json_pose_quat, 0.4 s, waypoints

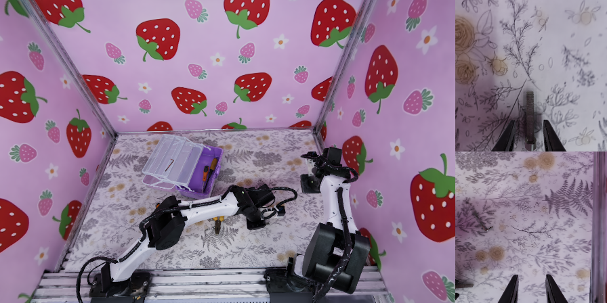R 298 -394 152, 42 0 -91, 0 -100 0, 29. L 208 -209 23, 1 -35 -94, -100 -2 0, 29. Camera -121 -100 900, 63 2 -78, -2 -100 -3
{"right": {"position": [0.298, -0.394, 0.152], "rotation": [0.002, 0.977, -0.002, 0.212], "gripper": 0.029}, "left": {"position": [0.208, -0.209, 0.023], "rotation": [0.126, 0.701, -0.690, 0.129], "gripper": 0.029}}

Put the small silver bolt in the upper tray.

{"right": {"rotation": [0.001, 0.977, -0.002, 0.213], "gripper": 0.030}, "left": {"position": [0.208, -0.206, 0.014], "rotation": [0.118, 0.711, -0.682, 0.125], "gripper": 0.031}}
